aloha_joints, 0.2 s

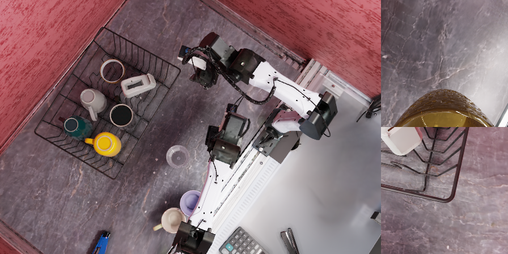R joints 1 76 71 -51 -11 -16, 339 -268 213, 54 18 -82, 34 -94 1, 74. L joints -74 121 111 -61 -3 -9, 139 -157 136, 14 -30 -95, -91 -42 0, 72. Camera 138 38 1352, 9 -12 -99, -80 -60 0
[-1.291, 2.104, 1.935, -1.069, -0.055, -0.150, 0.76, 0.026, 1.328, 1.237, -0.890, -0.187, -0.271, 0.79]

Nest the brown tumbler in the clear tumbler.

[-1.243, 1.950, 1.888, -1.143, -0.035, -0.135, 0.33, 0.026, 1.328, 1.237, -0.890, -0.187, -0.271, 0.80]
